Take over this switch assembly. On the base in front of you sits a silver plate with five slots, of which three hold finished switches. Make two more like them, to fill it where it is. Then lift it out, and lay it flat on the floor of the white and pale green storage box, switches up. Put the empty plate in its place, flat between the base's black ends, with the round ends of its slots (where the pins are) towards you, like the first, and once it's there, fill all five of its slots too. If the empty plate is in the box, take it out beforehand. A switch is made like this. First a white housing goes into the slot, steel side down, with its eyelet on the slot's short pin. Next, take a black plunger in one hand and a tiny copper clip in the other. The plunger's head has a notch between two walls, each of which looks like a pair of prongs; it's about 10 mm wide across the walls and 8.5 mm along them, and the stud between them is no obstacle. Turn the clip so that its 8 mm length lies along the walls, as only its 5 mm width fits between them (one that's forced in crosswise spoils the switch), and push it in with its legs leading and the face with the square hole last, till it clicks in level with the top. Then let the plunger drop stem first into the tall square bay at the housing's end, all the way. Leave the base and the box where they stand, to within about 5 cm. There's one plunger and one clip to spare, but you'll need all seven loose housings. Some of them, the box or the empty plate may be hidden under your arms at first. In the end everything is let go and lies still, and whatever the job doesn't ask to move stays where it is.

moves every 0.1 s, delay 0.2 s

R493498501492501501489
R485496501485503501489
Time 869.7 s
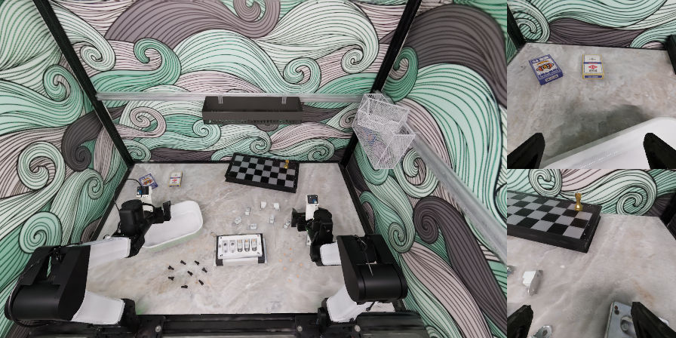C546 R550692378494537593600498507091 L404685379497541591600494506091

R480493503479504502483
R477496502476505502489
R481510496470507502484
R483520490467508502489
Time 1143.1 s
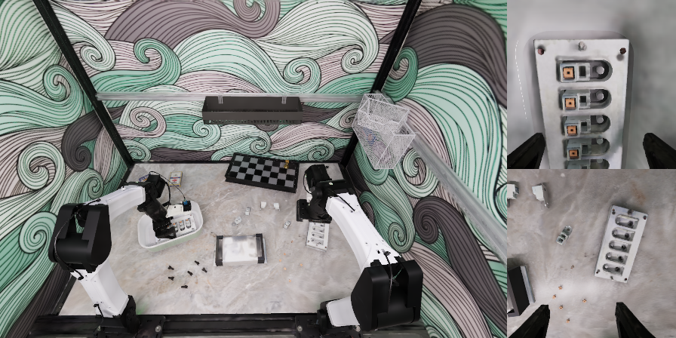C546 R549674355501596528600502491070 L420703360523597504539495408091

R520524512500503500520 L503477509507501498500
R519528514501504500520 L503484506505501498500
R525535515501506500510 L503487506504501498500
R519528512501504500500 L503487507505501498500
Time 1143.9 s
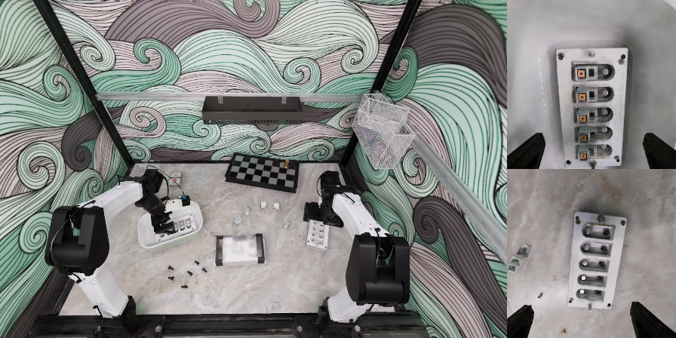C546 R562691362505597525598500479089 L420697363523597509539500408091

R509521507502504499500 L501499501
R507516506503504499500
R506515505502505499500
R506517503501505500500
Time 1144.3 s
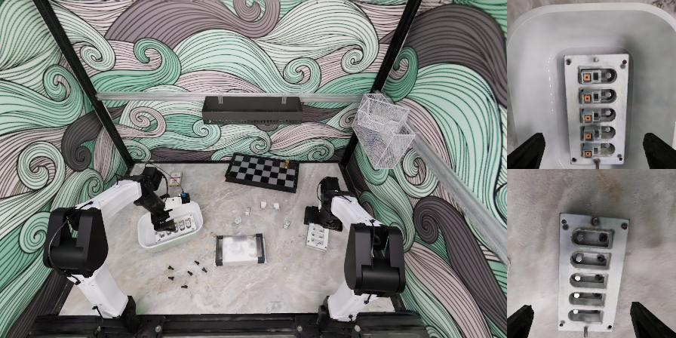C546 R564699363505597525597500477089 L421695364525596511538501408091

R506517501500505500500
R506515500500504500500
R506513500500504499500
R505514499500504499500
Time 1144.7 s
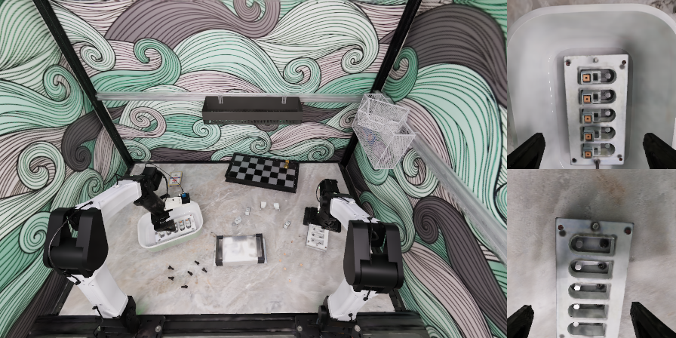C546 R564702364505597525597501475089 L421695364525596511538501407091

R505514499500504499500
R505511498500504499500
R505508499500503499500
R505506498500503499500
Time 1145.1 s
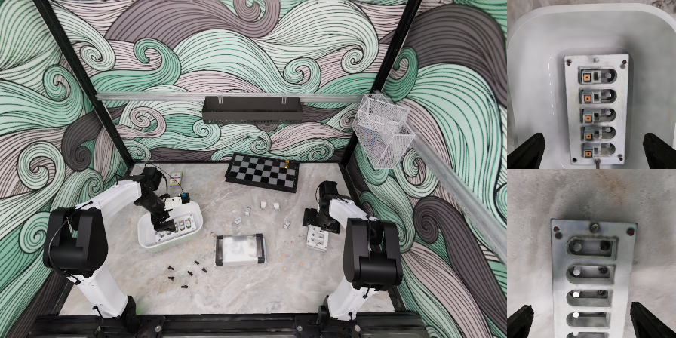C546 R564705364505597525596502473089 L421695364525596511538501408091

R505505498499503499500
R505506497499503499500
R505506497499503499500
R505505497
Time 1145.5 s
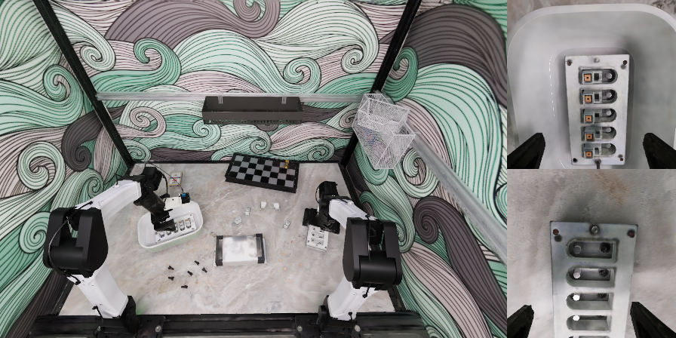C546 R564706365506597525596502473089 L421695364525596511538501408091

R504503498
R503501499
hold
hold
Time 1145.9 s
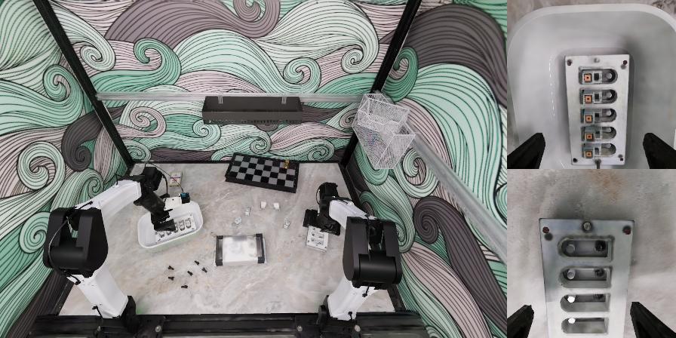C546 R565707364507597525596501471089 L421695364525596511538501408091

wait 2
R500503500
R500507499
R500506499
R500507500
R501506501
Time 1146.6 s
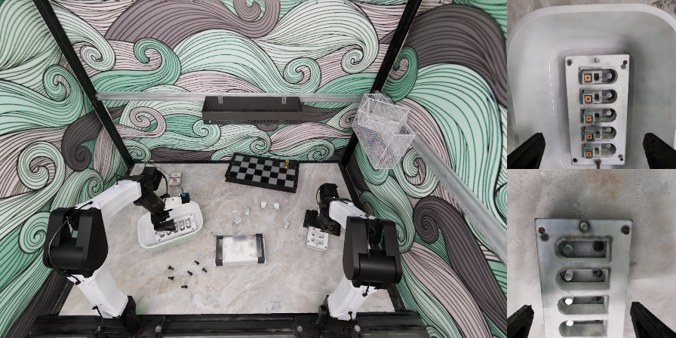C546 R565708363507597524596500470089 L421695364525596511538501408091

R501506502
R501507501500501500500
R500507501
R500506501
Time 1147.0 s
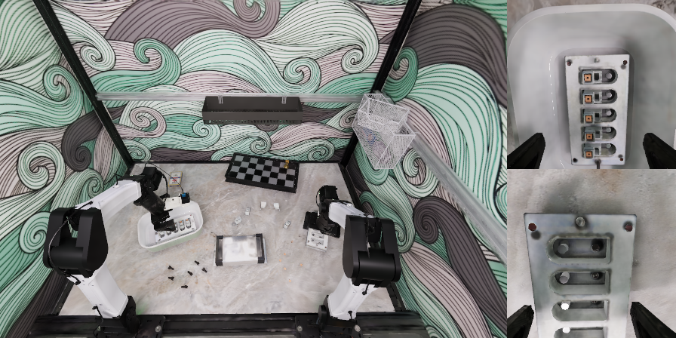C546 R566710363507597524595500470089 L421695364525596511538501408091

R500503501
hold
hold
hold
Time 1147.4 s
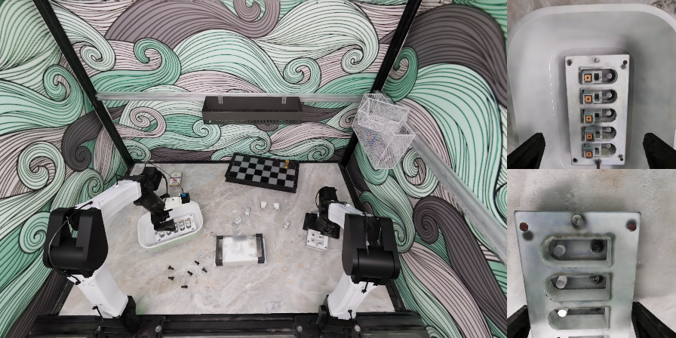C546 R566712363507597524595500470089 L421695364525596511538501408091

hold
R500500501501500500470
R500500500501500500470
R500500500500500500481
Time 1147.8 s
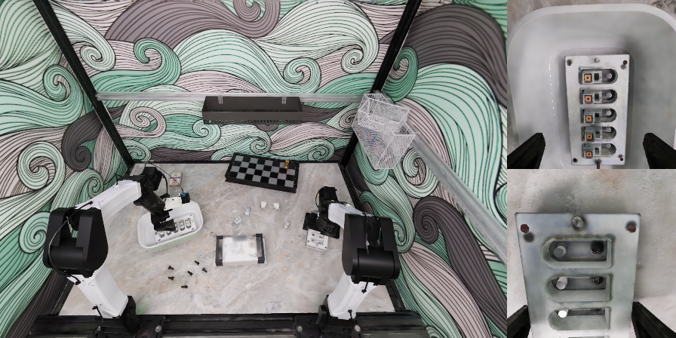C546 R566712364507597524595501470080 L421695364525596511538501408091

R500500500500500500481
R500500500500500500481
R499497494498500500490
R498495488495500501490
R499483488495500501490
R499471490496500501490
R499459494497500501490
R499448502502500501490
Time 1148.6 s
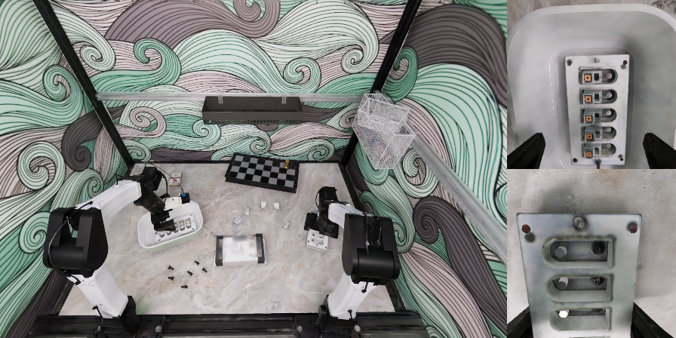C546 R566711362507597521595500469080 L421695364525596511538501408091

R489447508506492500490
R479448511509484499490
R469454507509477499490
R461460503508472499490
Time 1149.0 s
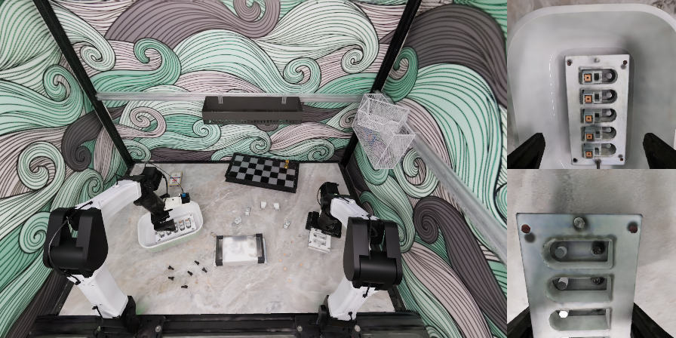C546 R565703359506598517596499471080 L421695364525596511538501408091

R459463502507470499490
R459464503508470500490
R458466502507470500490
R457465503508470501490
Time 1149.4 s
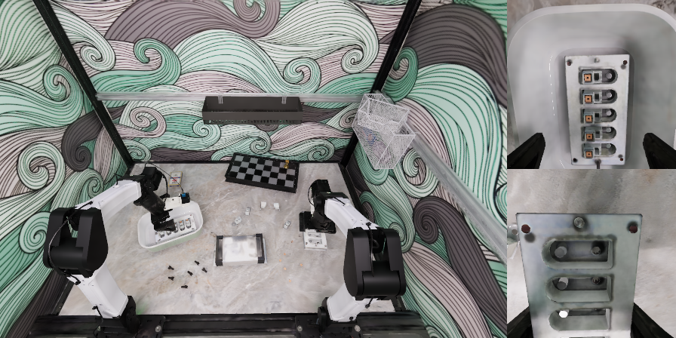C546 R554698356504598518600497498080 L421695364525596511538501408091

R456465503508470501490
R456464504509470502490
R455464504509470502490
R455465503509470503490
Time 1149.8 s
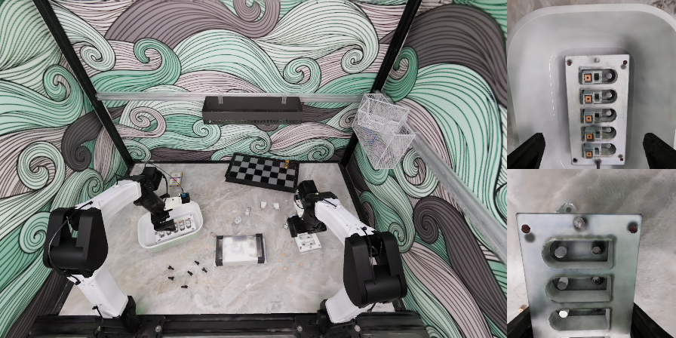C546 R542696352500599517597495525080 L421695364525596511538501408091

R454466503508470503490
R453467502508470504490
R452468501508470504490
R451471500507470504490
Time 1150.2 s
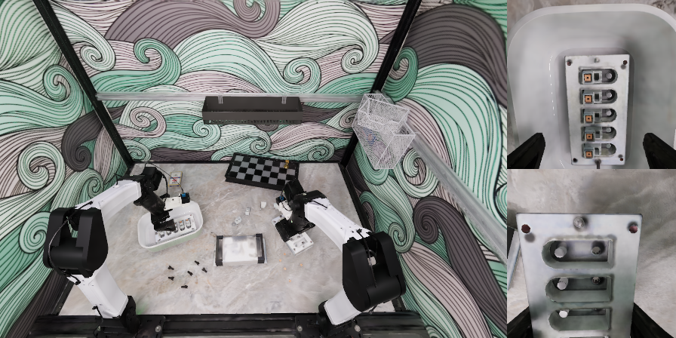C546 R529692349496598517584494554080 L421695364525596511538501408091

R451474499506470504490
R451476499505470504490
R451479499505471504490
R450481498505470504490
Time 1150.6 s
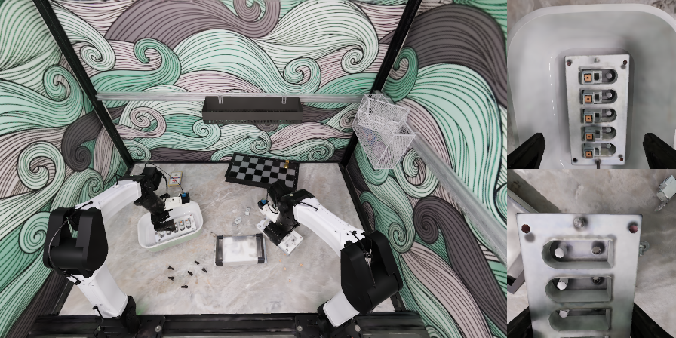C546 R517690347492598516566493575080 L421695364525596511538501408091

R450482497505470504490
R449483497504470505490
R450485497504470505490
R450487496503470505490
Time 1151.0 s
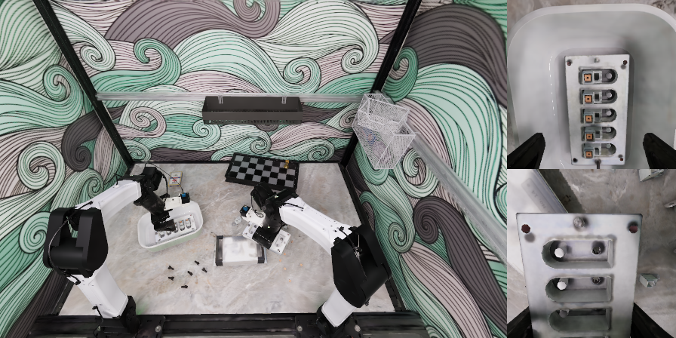C546 R507690344490599514546492589080 L421695364525596511538501408091

R462486498503478505490
R465488498503479506490
R468490499504481506490
R467491500504480506490
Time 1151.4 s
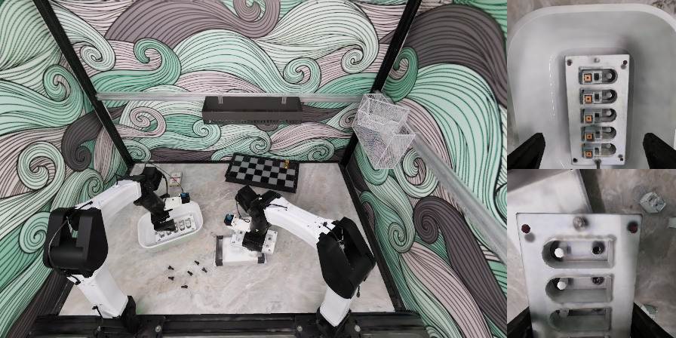C546 R498693341489599510525493597080 L421695364525596511538501408091

R468488501504484507490
R472488503504485508490
R476487504504487508490
R477489503503488508490
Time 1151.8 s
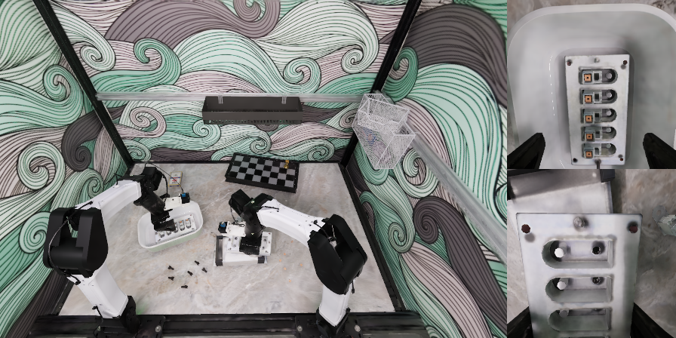C546 R495696340489599508512493599080 L421695364525596511538501408091

R478490502503488508490
R478491501502488508490
R479492500502488507490
R480493499502488507490
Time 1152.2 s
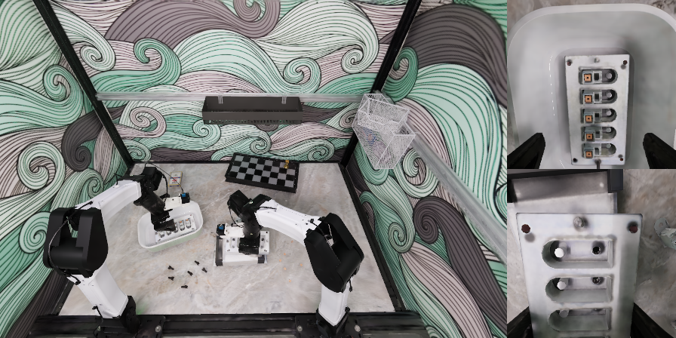C546 R493698341488599508504492600080 L421695364525596511538501408091

R481491498501490507490
R482489498501492507490
R484488497501494507490
R485488497501495506490
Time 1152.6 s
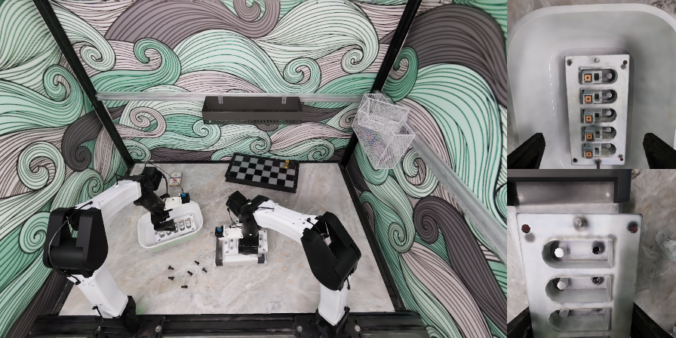C546 R492699341487599508499492600080 L421695364525596511538501408091

R485487497501495506490
R485487497501495506490
R487488498501496506490
R490488500501498505490
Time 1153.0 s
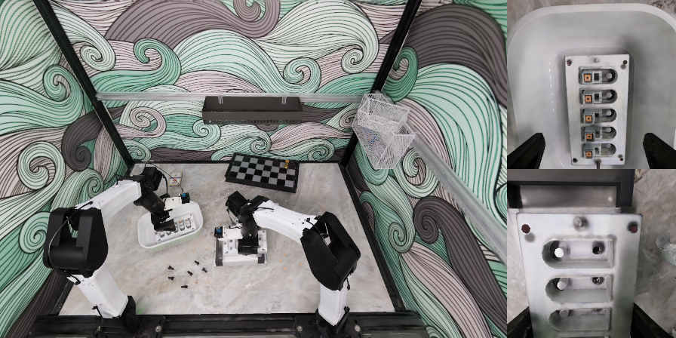C546 R491699340486599507496492600080 L421695364525596511538501408091

R493488503502499504490
R494489504502500504490
R494489504502500504490
R497492503
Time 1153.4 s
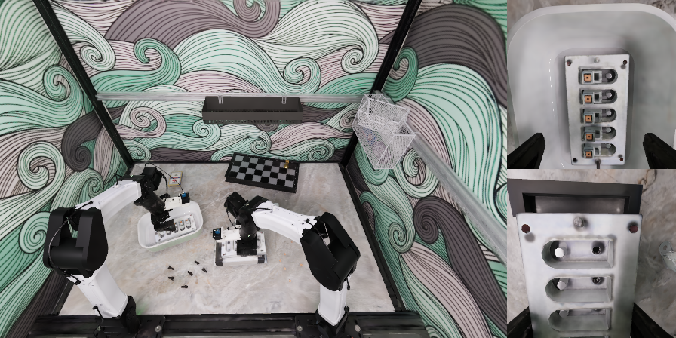C546 R489698340483598506495493600080 L421695364525596511538501408091

R500495501
R501498501
hold
R502501500
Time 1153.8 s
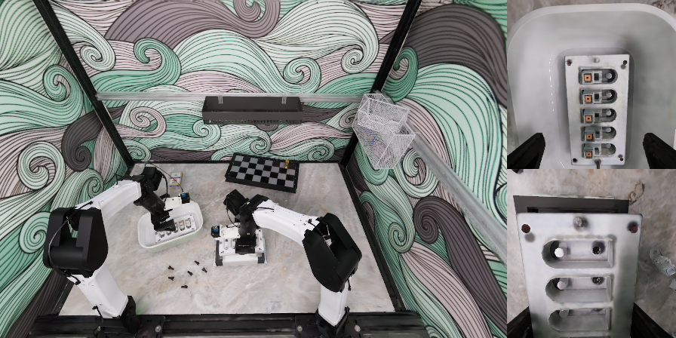C546 R488696340480598507495492599080 L421695364525596511538501408091

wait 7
R501504499
R501507499
R501508499
R502511498
R501513497
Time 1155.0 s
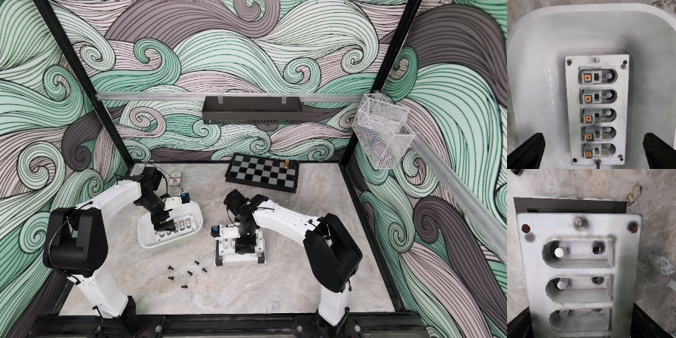C546 R487696340480598508495491599080 L421695364525596511538501408091

R501512497
R501509498
R500508498
R500507498
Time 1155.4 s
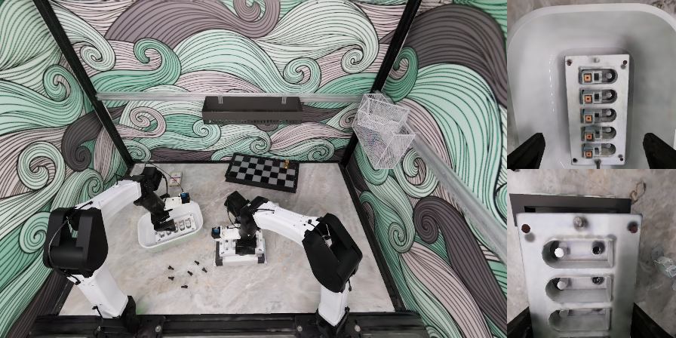C546 R488698340480598508495491599080 L421695364525596511538501408091

R501507498
R501507497
R501507497
R501505498
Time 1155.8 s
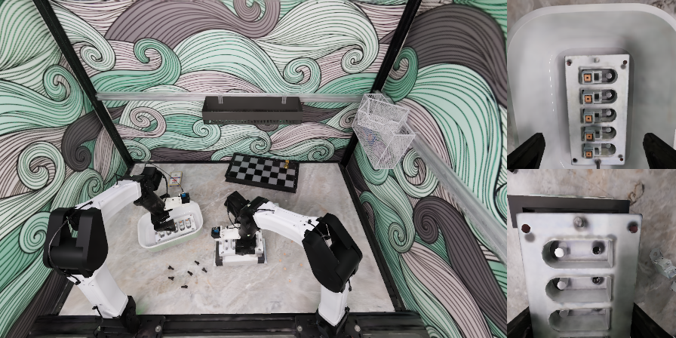C546 R488698340479598508495491599080 L421695364525596511538501408091

R501504499
R501504500
R501503500
R501503500
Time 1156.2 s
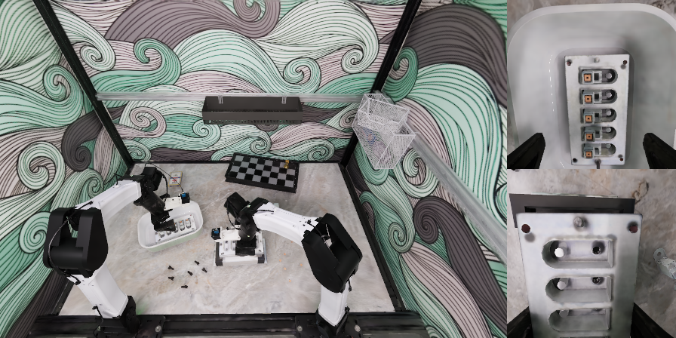C546 R488699340480598508495491599080 L421695364525596511538501408091

R501503500
R501503500
R501503500
R501502500
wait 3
R500501500
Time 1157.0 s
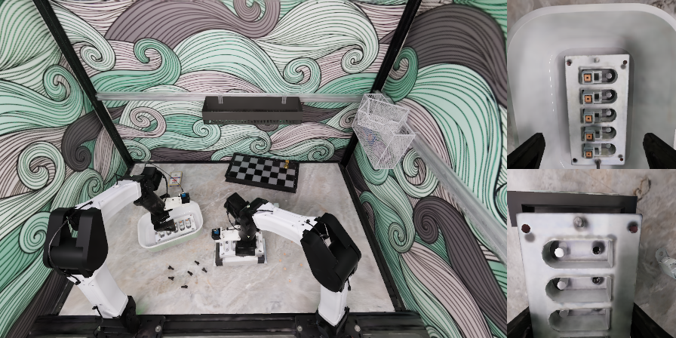C546 R488700340481598507495491600080 L421695364525596511538501408091

hold
R499502500
R498501500
R497501500
R495500500
R494500500
R493500500
R493500500
R492500500
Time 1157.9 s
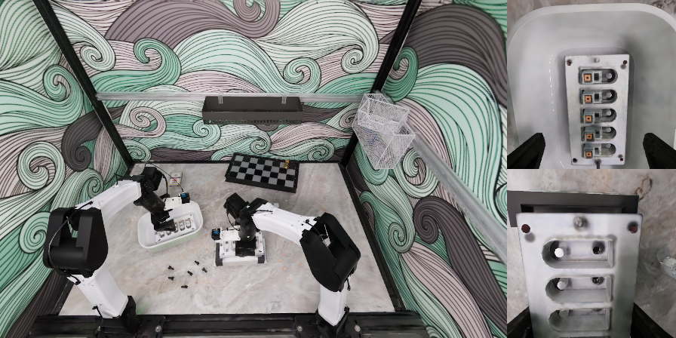C546 R488700340481598508495491600080 L421695364525596511538501408091

R492500501
R491500501
R492499501
R493499501
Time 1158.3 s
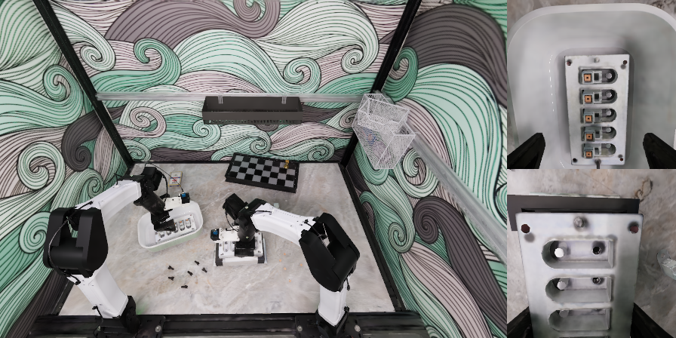C546 R487700339481598508495491600080 L421695364525596511538501408091

R494499501
R495499501
R495499501
R495499501
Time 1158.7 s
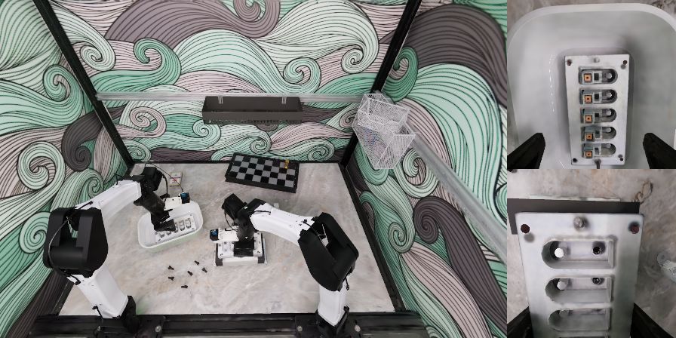C546 R486700339481598508495491600080 L421695364525596511538501408091

R496499501
R497499501
R497499501
R497499501
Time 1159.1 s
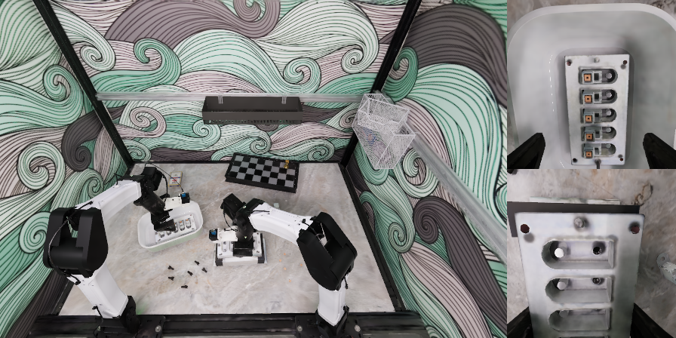C546 R486700339482598507495492600080 L421695364525596511538501408091

R497499501
R497499501
R497499501
R497499501
R497499501
R497499501
R498499501
R498499501
R498500501
R498501501500500502490
R498502501500500504490
R497503500500500505490
R497503500500500506490
R499503500500500506490
R500503500500500506490
R500502500500500505490
R500501500500500504490
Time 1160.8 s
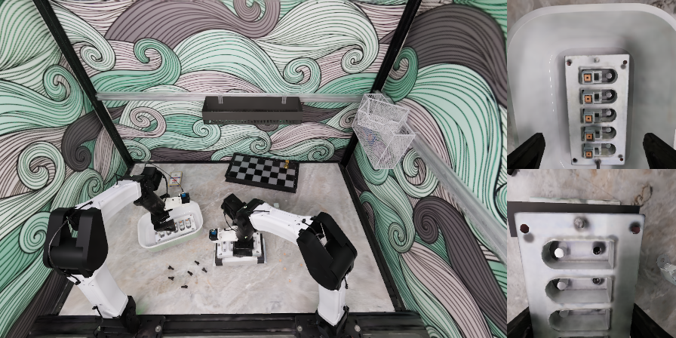C546 R486701340480598507495492600080 L421695364525596511538501408091

R500501500500501504490
R500501500500501504490
R500501498500501504490
R500500497
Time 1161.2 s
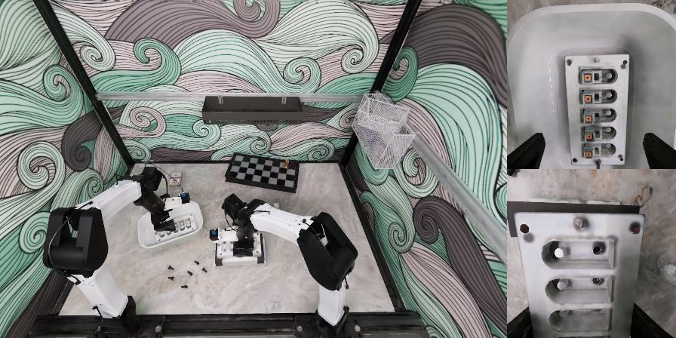C546 R486701340479597507495492600080 L421695364525596511538501408091

R500500496
R501500495
R501500495
R501500495
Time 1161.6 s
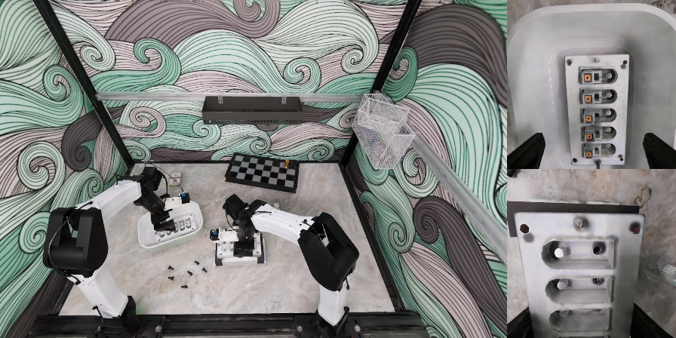C546 R486701340478597508495491599080 L421695364525596511538501408091

R501500495
R501500495
R501500495
R501500495
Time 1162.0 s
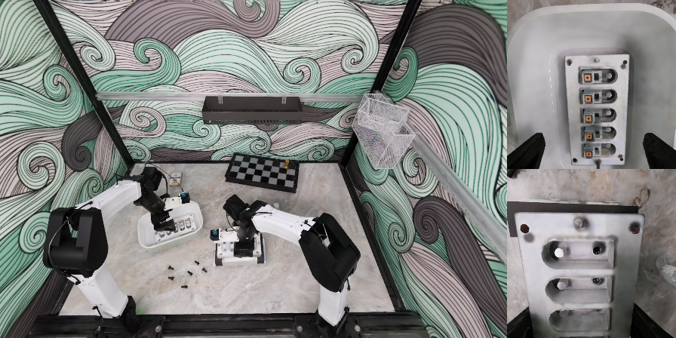C546 R486701340477597509495490599080 L421695364525596511538501408091

R501500496
R501500495
R501500496
R501500496
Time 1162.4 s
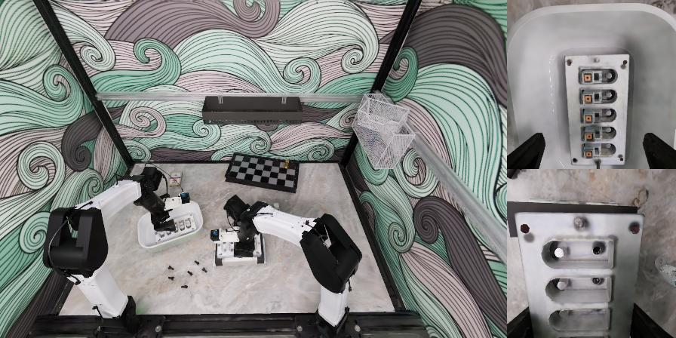C546 R486701340476597509495489599080 L421695364525596511538501408091

R501500496
R500500496
R500500496
R500500496
R500500497
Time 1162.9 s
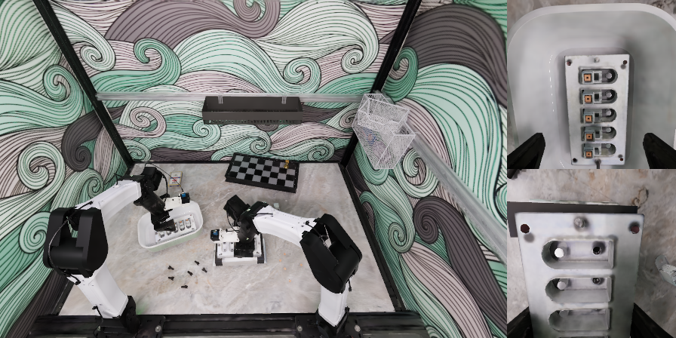C546 R486701339476597509497490599080 L421695364525596511538501408091

R500500497
R500499497
R500499497
R500500497
R500500497
R500500497
R500499498
R500500498
R500500498
R500500498
R500499496
R500497495
R500497496
R500497496
R500498496
R500498496
R500497496
R500497496
R500498497
